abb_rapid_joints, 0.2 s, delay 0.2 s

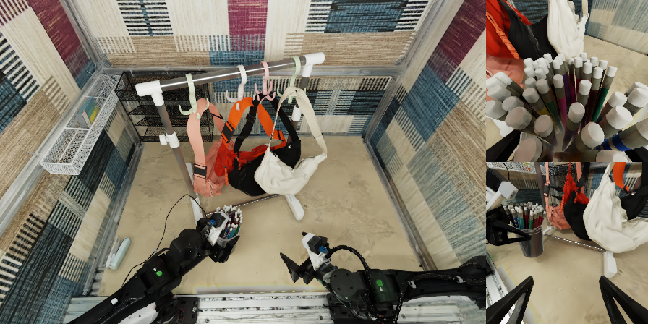R joints 91 28 15 -7 50 16, 133 -96 175, 77 59 -24, 61 -79 0, 92. L joints -48 34 19 -9 -4 -1, 196 110 158, 67 -62 -41, -69 -73 -2, 85. Camera -110 55 881, 62 0 -78, -2 -100 -1
T_ROB_R: MoveAbsJ [90.9,28.5,15.1,-7.3,50.4,15.9], vmax, fine, tool0;
T_ROB_R: g_MoveTo 92.0;
T_ROB_L: MoveAbsJ [-47.7,34.3,19.1,-8.7,-4.2,-0.6], vmax, fine, tool0;
T_ROB_L: g_MoveTo 85.2;

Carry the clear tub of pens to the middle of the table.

T_ROB_L: MoveAbsJ [-53.7,48.1,19.3,14.1,-4.0,-0.6], vmax, fine, tool0;
T_ROB_L: g_MoveTo 78.7;
